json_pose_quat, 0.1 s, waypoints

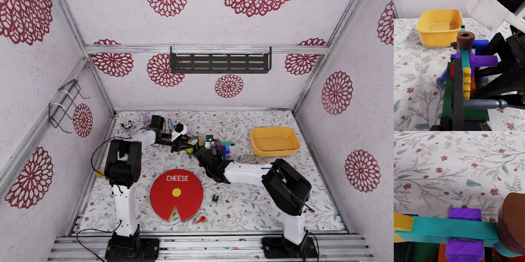R 397 -5 89, 85 2 -53, 4 -100 2, 41. L 423 84 125, -1 -97 -26, -100 1 -1, 29. Camera -129 61 885, 64 -1 -77, -1 -100 0
{"right": {"position": [0.397, -0.005, 0.089], "rotation": [0.001, 0.873, 0.023, 0.486], "gripper": 0.041}, "left": {"position": [0.423, 0.084, 0.125], "rotation": [0.431, 0.556, -0.565, 0.431], "gripper": 0.029}}

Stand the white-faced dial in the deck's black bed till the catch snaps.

{"right": {"position": [0.400, -0.003, 0.099], "rotation": [-0.004, 0.866, 0.007, 0.500], "gripper": 0.040}, "left": {"rotation": [0.433, 0.558, -0.564, 0.429], "gripper": 0.030}}
